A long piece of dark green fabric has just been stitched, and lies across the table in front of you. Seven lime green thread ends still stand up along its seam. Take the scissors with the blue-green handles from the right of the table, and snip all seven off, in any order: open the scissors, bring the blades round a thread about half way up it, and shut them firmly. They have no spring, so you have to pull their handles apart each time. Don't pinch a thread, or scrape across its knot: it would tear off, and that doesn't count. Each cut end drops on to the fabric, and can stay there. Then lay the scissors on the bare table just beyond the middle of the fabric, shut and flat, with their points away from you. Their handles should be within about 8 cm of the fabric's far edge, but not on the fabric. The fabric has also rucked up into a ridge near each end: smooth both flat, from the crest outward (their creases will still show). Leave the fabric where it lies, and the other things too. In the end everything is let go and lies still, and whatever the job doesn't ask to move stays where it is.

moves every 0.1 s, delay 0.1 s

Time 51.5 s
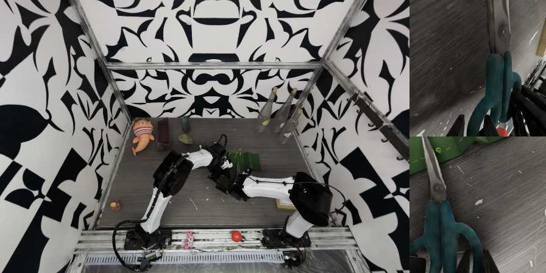C551 R552715336530585544587494451011 L537718340560571463568431475019

R503486506505505499490 L506486508507499501500
R502480507505505499490 L505480509507500500500
R502482507506504499490 L504482509507500501500
R502485507506504499490 L504484508507500501500
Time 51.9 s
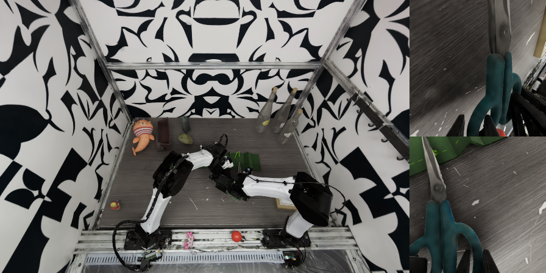C551 R552713336532585543586493450011 L537717341559571463567431474019

R501489507506503500490 L503488508507499501500
R501490507506503499490 L504489508506499500500
R501490507506502499490 L504490507506499500500
R501490507506502499490 L504489507506499500500
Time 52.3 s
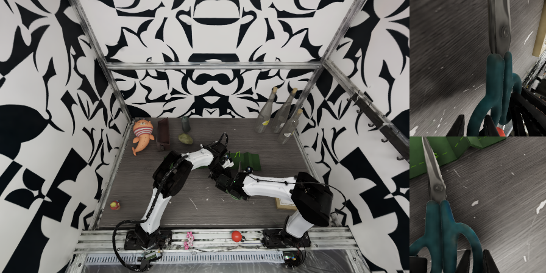C551 R553713337532584543586493449011 L537716341559572463567431473019

R501492506505502500490 L503491507506499500500
R501494504504502500490 L503493505504499500500
R501497502 L503496502
L503499500
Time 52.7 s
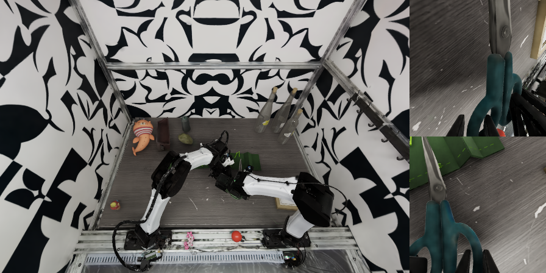C551 R553711338533582546585495448011 L538714343559574467568433470019

hold
hold
hold
hold
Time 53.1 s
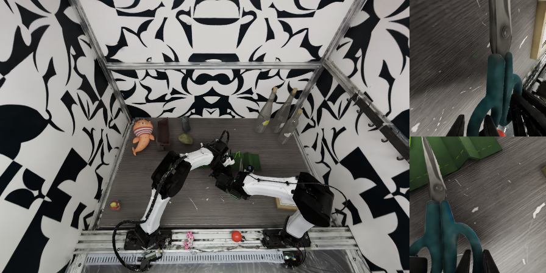C551 R553710338533582546585495447011 L538714343559574467567433469019

hold
L502498501499499500514
L503496502499499500506
L503495501
R498502499 L504495500501503497500
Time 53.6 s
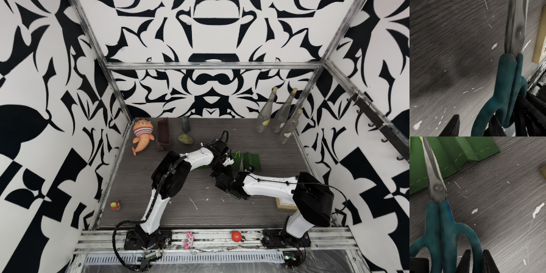C551 R553710339534581547584497445011 L538713343558575469571435474025

R498502498498497500490 L503497500502504497500
R498502498498498500490 L503497500502504497500
R498502498498498500490 L503497500502504497500
R498502498498498500490 L504492501502504493504
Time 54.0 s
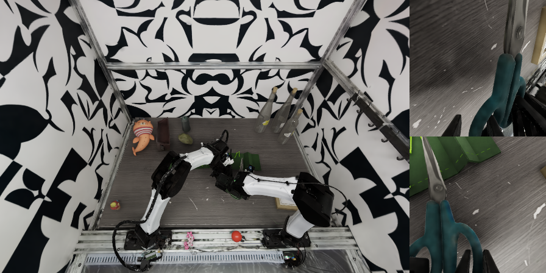C551 R553710339534581548584497446011 L538713343557576469572435474025

R499502498498498500490 L505487501501504489500
R499502498 L504479502500503485507
R499502498 L503471504500503480505
R499503497 L501461505501503479505
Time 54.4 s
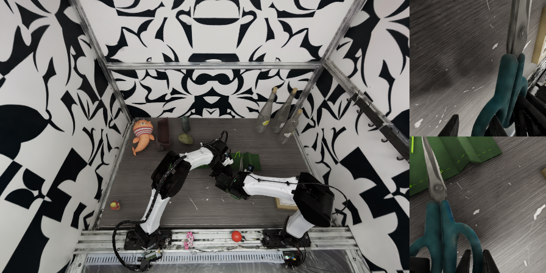C551 R553710339533581548585497447011 L537714344559574468570433476033

R501503497 L501453506503504480500
R502503496497500499490 L496446510507505486500
R502504495497500499490 L490443515510504491500
R501501500497498499490 L480447519510504492500
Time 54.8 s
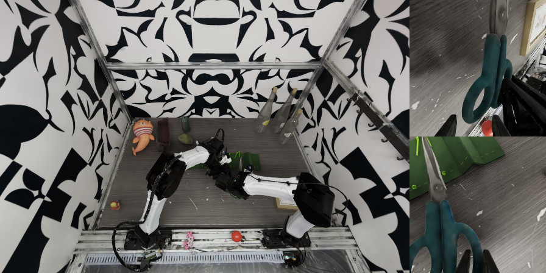C551 R552709340532581549585498447011 L533704342562570465567429476035

R501498505497496499490 L470452522510503491500
R500496509498495499490 L464462520509502492500
R495493519499494500490 L463470521508503492500
R491492528500492500490 L464474521508504491500
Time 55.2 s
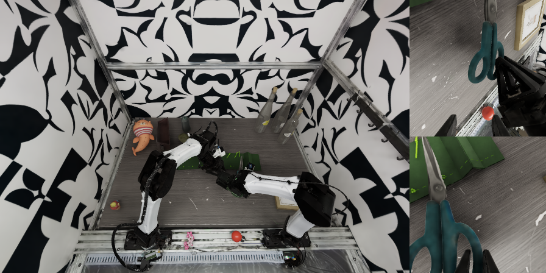C551 R553708342532581549586497448011 L522697346562571467567430476035

R490492532500492500490 L466476522508504491500
R489496537500491499490 L468477524512500493500
R488501540499490498490 L472479524516497496500
R487504541498490498490 L474481524518494499500
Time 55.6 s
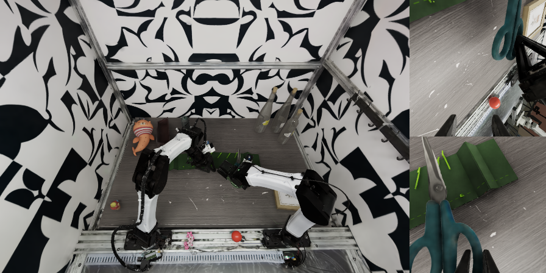C551 R551704354529580553588499452011 L510695351562572469569431477035

R485505543499490498490 L473484525520492501500
R483505544499490499490 L473487530521491503500
R482507543499490500490 L472491533521490503500
R481509543498490500490 L472492536521488504500
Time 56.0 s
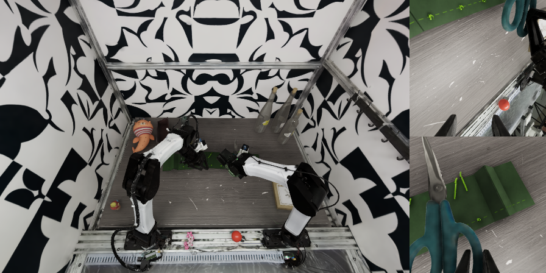C551 R549703368528578556590498457011 L501693353558580481576439475035

R480510543498489501490 L471493536521488504500
R479510543498489501490 L472492537521488505500
R478511543498489502490 L472492538522488505500
R478512544498489502490 L471492539522488505500
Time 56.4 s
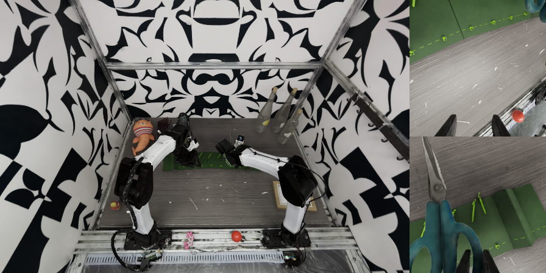C551 R546703381525578558593498462011 L491695357550586496584450478035

R477513543499489502490 L471492538522488505500
R477516543499489502490 L471491540522488505495
R476517543499489502490 L471492541523488506495
R475517543499490502490 L471491541523488506492
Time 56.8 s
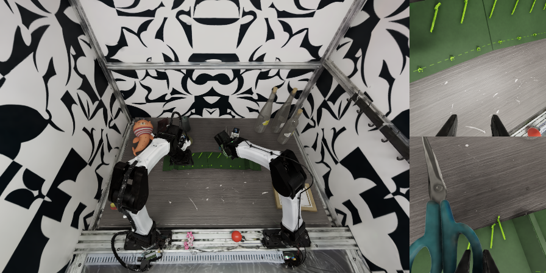C551 R542704395522577560595498468011 L482697362541591510591461483031

R474520543499490502490 L470492541523488506492
R474522542499490502490 L470492542524487506492
R474524539499490502490 L470491542524488506492
R474528533499489502490 L468493544525487507492
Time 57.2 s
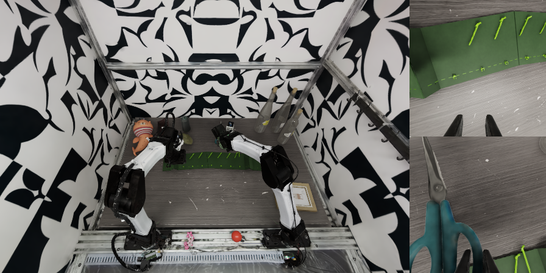C551 R536707408519576562596498474011 L472701366529593523596473490019

R475529526499489502490 L468492545526487508492
R477528519499489503490 L470491544525488507493
R480528512498492502490 L474489542525488507495
R484527508498494501490 L478486540525488507495
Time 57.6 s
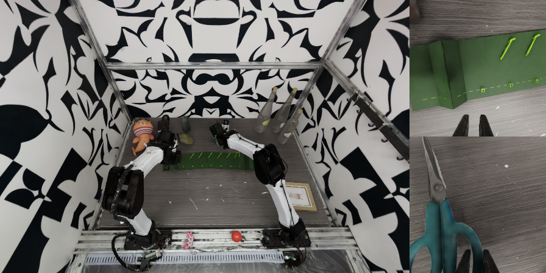C551 R532714414516577562598496480011 L463706371514592536599485500005

R486526506498495501490 L482485537525488506495
R487524503498496501490 L486482535523490504500
R487523502498496501490 L491478533520493502500
R485521502499496501490 L496475530518497500500
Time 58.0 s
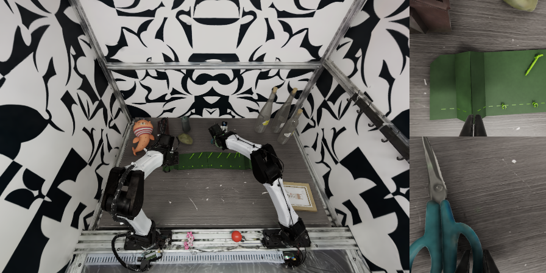C551 R532718415517577561598494481011 L458708374504590544599492507000

R485520502499496501490 L499475527516499499500
R485519502499496501490 L501477524514500498500
R485517503499497501490 L501478522514500498500
R482516502499497501490 L502478522513500497500
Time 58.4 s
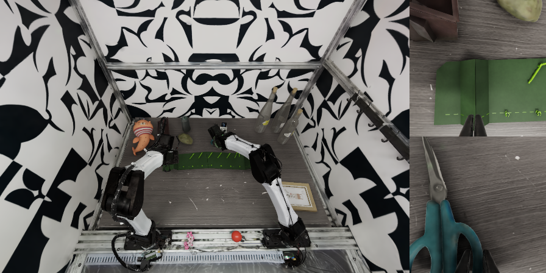C551 R531719415517578561598494481011 L458708375503589546599493508000

R482516501499497501490 L502480520512500498500
R485516498498497501490 L501484516510500498500
R487517496498497501490 L501489513507500499500
R489517497498497501490 L500494509505500499500
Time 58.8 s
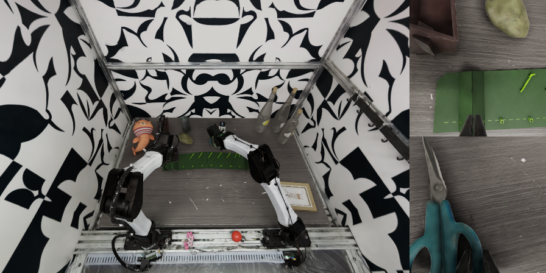C551 R530719416516577561598494481011 L458703379504584554599490507000

R489516498498497501490 L500497504
R489516498498497501490 L500499502
R490514498
R491509499 L500502498
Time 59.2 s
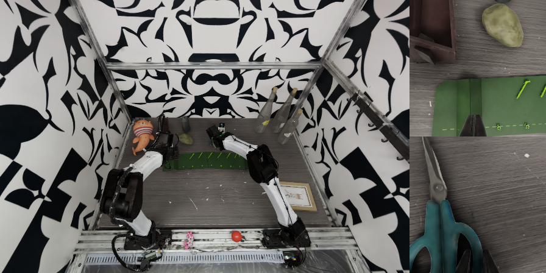C551 R528722416516578561598494482011 L459702381505582557599490507000

R494505499 L500502498
R496505499 L500502498
R499505498 L500502498
R500504498 L500501498
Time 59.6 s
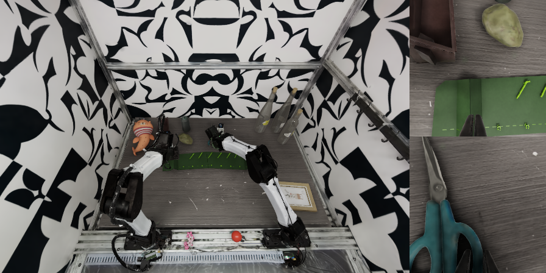C551 R527722416514578561598495483011 L459702380505582556599490507000

R501504498
R501504498
R502504498
R502503498
R501503498
R502503498
R502503498
R501503498
R501503498
R501503498
R501503498
R501503498
R501503498
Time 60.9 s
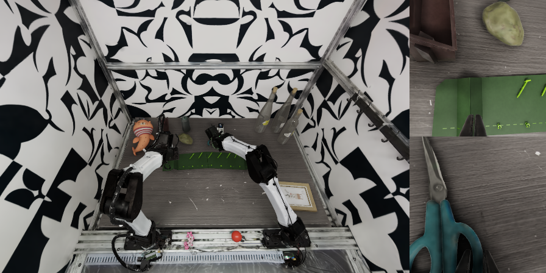C551 R527722416514578561599496484011 L459703380505583556599490507000

R501503498
R500502499500500502514
R499502499500500505513
R499502499500500505511
R499498502501501505500
R497491502501501505500
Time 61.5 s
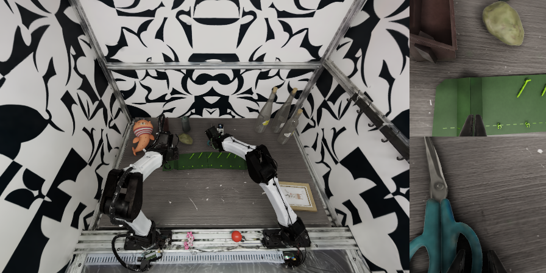C551 R526723416513578562599496484023 L459703380505583556599490507000

R496484503502501505500
R495469505504501507500
R494454507506501508500
R494436508509501510500
R493419510512501512500
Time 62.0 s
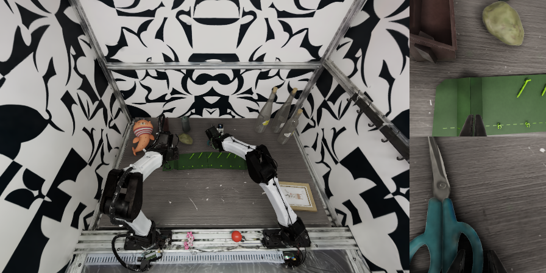C551 R526723415512579560599497485023 L459703380505583556599490507000

R494420512514502512500
R494428513514502511500
R496428512514502510500
R497426511514502511500
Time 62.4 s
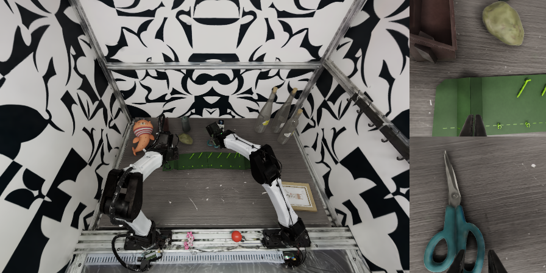C551 R525713416508577563599502486023 L459703380505583556599490507000

R504426505512501510500
R511426499509500509500
R522432490507500508500
R532443484505500507500
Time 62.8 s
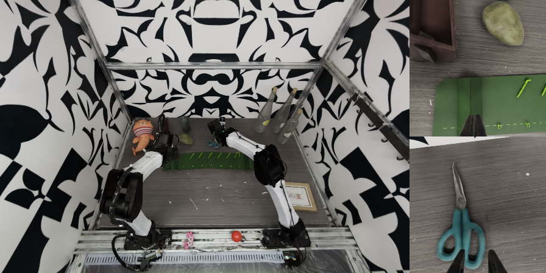C551 R526703413504576565599505488023 L459703380505583556599490507000

R529454488505500506500
R528458488506500506500
R526459487506499507500
R527461483506499507500
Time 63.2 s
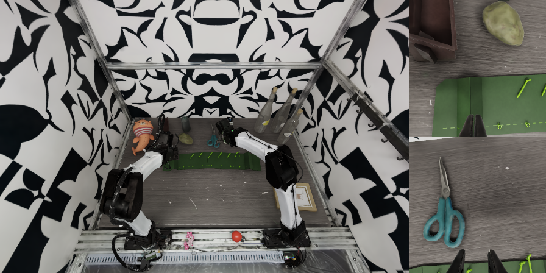C551 R536702405504580559599503489023 L459703380505583556599490507000

R529458484508500508500
R530458486509500508500
R528461487509499507500
R529465487508499507478
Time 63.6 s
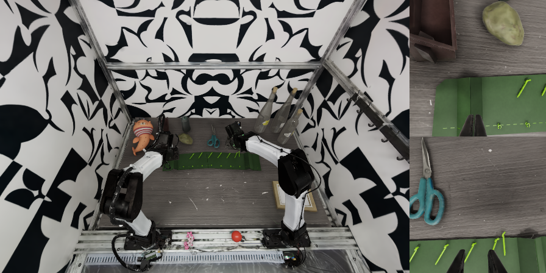C551 R547700396502583556599504491023 L459703380505583556599490507000

R529469486508499507478
R528472487508499507492
R527474489508499506500
R524476493509499506500
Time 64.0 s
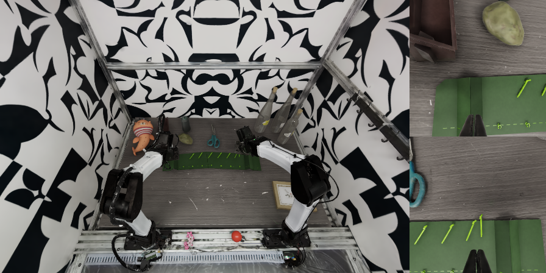C551 R557701388500585553600505492000 L459703380505583556599490507000

R521477495509499506500
R518477498509499506500
R512474503510499505500
R509474506510499505500
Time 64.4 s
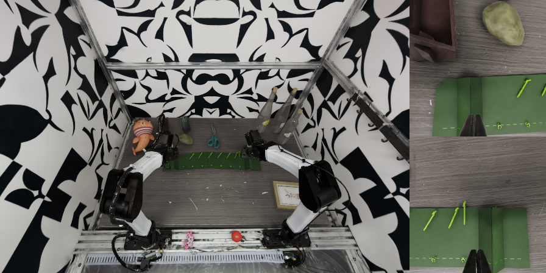C551 R564703383499586550600505494000 L459703380505583556599490507000

R507475506510500505500
R508477506510500505500
R508477506510501505500
R508476508510501505500
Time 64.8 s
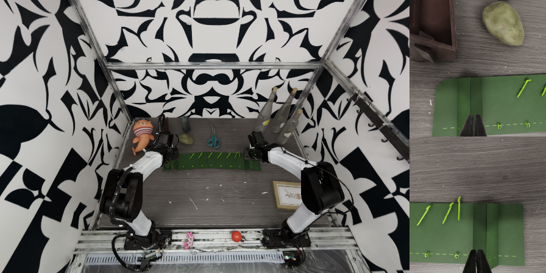C551 R566705381497587549600506495000 L459703380505583556599490507000

R508475509510501504500
R508476509510501504500
R506475508510501504500
R504474509510501504500
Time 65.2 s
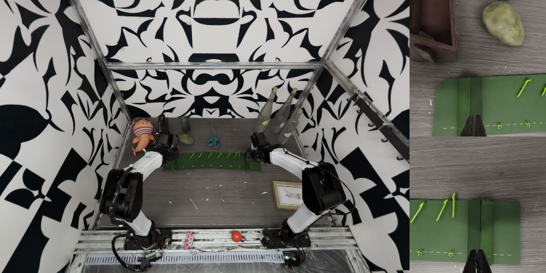C551 R568706380497588548600506496000 L459703380505583556599490507000

R502472511511501504500
R501472511511502504500
R502472511511502504500
R502472511511503504500
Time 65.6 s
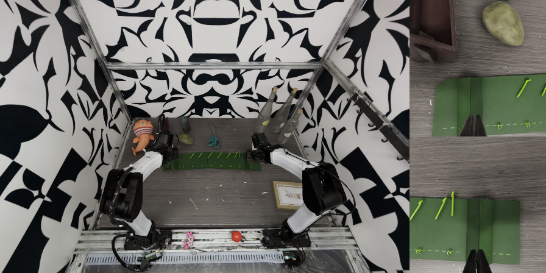C551 R568705380496587548600507497000 L459703380505583556599490507000

R502474510510502504500
R500483508507502503500
R500493504503501501500
hold
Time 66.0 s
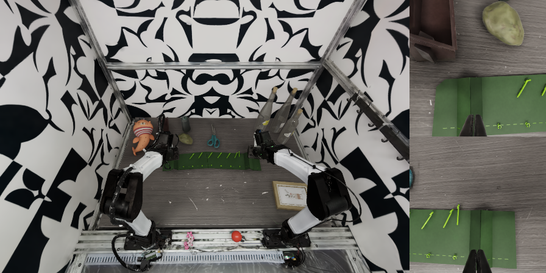C551 R568698383494582556599510497000 L459703380505583556599490507000

R500503499
R500502499
R500502499
R500502499
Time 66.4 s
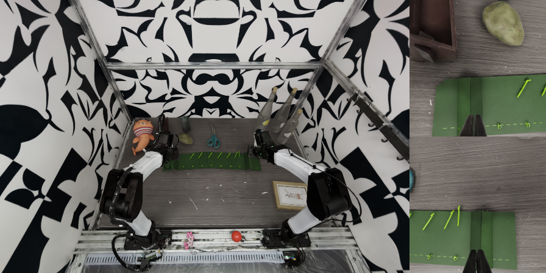C551 R568698383494582557599510496000 L459703380505583556599490507000

R500502499
R500502499
R500502499
R500502499
R500502500
R500502499
R501502500
R501502500
R501502500
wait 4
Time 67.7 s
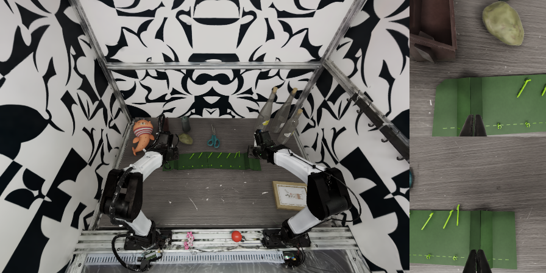C551 R569699383494583556599510496000 L459703380505583556599490507000

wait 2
R499514500 L500512501
R498529500 L499525501
R497541500 L499535500
R497541502 L498542499
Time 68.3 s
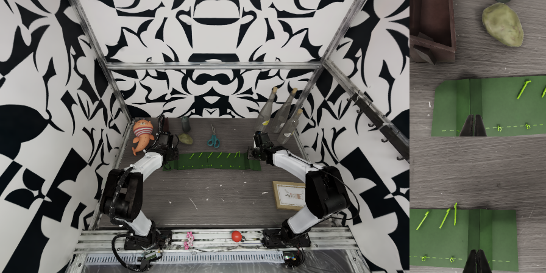C551 R569707381495584553600508495000 L459706380505582557599489507000

R496526506504501502500 L498536501
R494516509506500503500 L499530503
R494511510507500503500 L499526504
R495509508505500502500 L499524502
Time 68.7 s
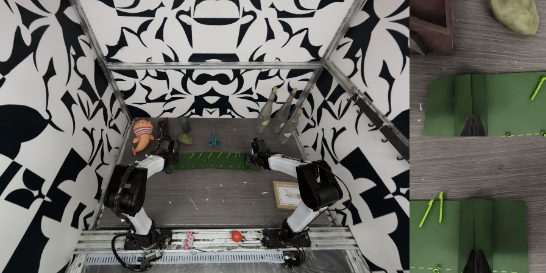C551 R569716381495584553600509495000 L458714380505582557599490507000

R496509505504500502500 L498524500
R496508504503500502500 L498522500
R497509503 L498521500
R496509502 L498520498
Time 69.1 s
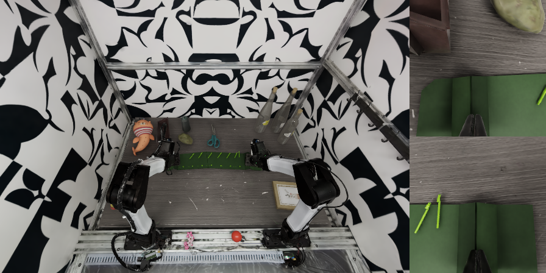C551 R569719383496583555599509495000 L458717381505582558599489507000

R496510501 L498520497
R496510500 L498522496497500501500
R496511500 L499525496496500501500
R495509499 L499524495496500501500
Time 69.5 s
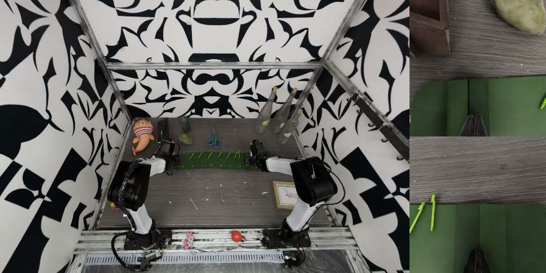C551 R569721383496583556599508495000 L458719381505581559599489507000

R495506499 L498521494496500501500
R495503499 L498518493496500501500
R495502500 L498517493496500501500
R495502500 L498517493496500501500
